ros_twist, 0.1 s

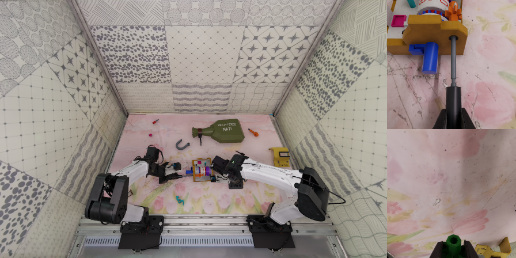R 180 -158 94, 23 -29 -93, 97 1 24, 22. L 215 155 55, 6 -71 -70, -100 -6 -1, 14. Camera -128 62 882, 63 0 -77, 0 -100 0

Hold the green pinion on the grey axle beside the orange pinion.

right_twist: {linear: {x: -0.019, y: 0.112, z: 0.007}, angular: {x: -0.10, y: -0.64, z: 0.27}}
right_gripper: {position: 0.000}
left_twist: {linear: {x: 0.000, y: 0.000, z: 0.000}, angular: {x: 0.00, y: 0.00, z: 0.00}}
left_gripper: {position: 0.000}
